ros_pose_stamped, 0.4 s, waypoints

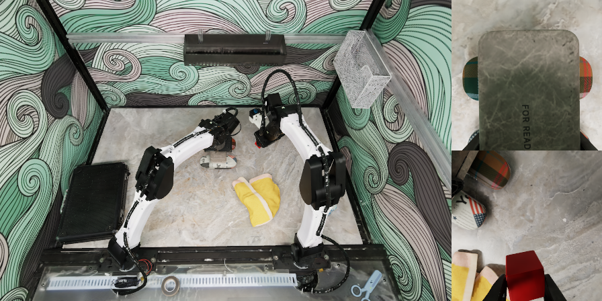R 411 -190 148, 26 17 -95, 54 -84 0, 33. L 441 -12 73, 42 1 -91, 0 -100 -1, 68. Camera -162 -30 933, 56 -1 -83, -2 -100 1
right_pose: {position: {x: 0.4111, y: -0.1903, z: 0.1479}, orientation: {x: -0.947, y: -0.280, z: -0.153, w: 0.046}}
right_gripper: {position: 0.0329}
left_pose: {position: {x: 0.4413, y: -0.0120, z: 0.0730}, orientation: {x: -0.977, y: 0.003, z: -0.215, w: 0.003}}
left_gripper: {position: 0.0681}

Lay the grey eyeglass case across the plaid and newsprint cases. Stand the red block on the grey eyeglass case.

right_pose: {position: {x: 0.4109, y: -0.1906, z: 0.1482}, orientation: {x: -0.947, y: -0.280, z: -0.153, w: 0.046}}
right_gripper: {position: 0.0099}
left_pose: {position: {x: 0.4404, y: -0.0103, z: 0.0496}, orientation: {x: -0.977, y: 0.005, z: -0.211, w: 0.005}}
left_gripper: {position: 0.0301}
